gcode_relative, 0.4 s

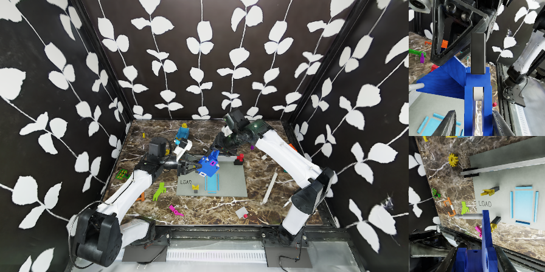R 296 10 269, 14 57 -81, -15 -79 -59, 36. L 234 83 259, 7 -98 -18, -91 -13 38, 37. Camera -124 59 883, 63 0 -77, 1 -100 1

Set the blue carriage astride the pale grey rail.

T1 G91 G1 X0.3 Y-0.1 Z-2.1 A-0.5 B0.1 C-0.1 S0.0
T2 G91 G1 X-0.1 Y12.4 Z2.3 A0.0 B0.0 C0.0 S36.3
